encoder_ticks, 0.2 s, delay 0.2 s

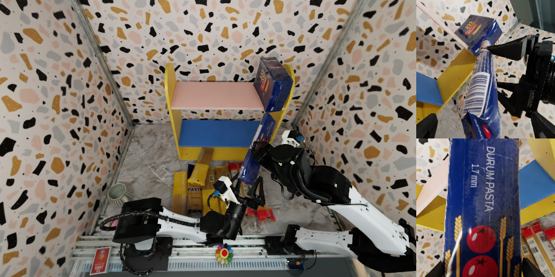R joints 57 62 87 -56 40 67, 236 -137 395, 89 19 -41, -13 -75 -64, 72. L joints -89 95 50 81 -56 -14, 148 -87 349, 84 -43 33, -53 -52 67, 94. Camera -126 59 880, 65 -2 -76, -1 -100 1
2694,2758,3033,1406,2502,2811,72,1036,3126,2622,2964,1408,1892,94

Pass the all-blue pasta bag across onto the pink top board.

2694,2759,3033,1406,2501,2813,33,1074,3134,2665,2895,1439,1852,54
